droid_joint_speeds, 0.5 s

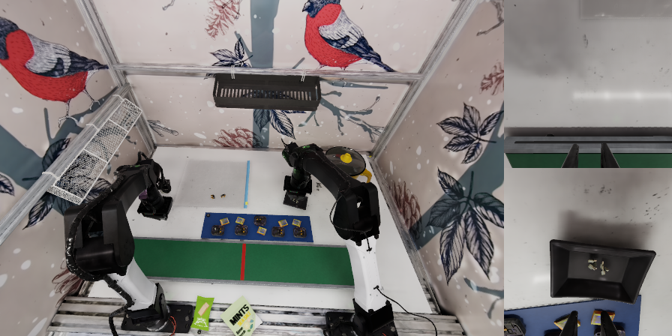R joints 23 133 119 -77 1 31, 413 -133 71, -1 -1 -100, -14 -99 1, 16. L joints 12 99 71 -62 1 11, 297 364 78, -1 0 -100, 0 -100 0, 20. Camera -82 29 809, 66 2 -75, 4 -100 1

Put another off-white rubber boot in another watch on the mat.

[-0.03, 0.01, -0.12, 0.12, 0.00, -0.01, 0.82, 0.00, 0.00, 0.00, 0.00, 0.00, 0.00, 0.79]
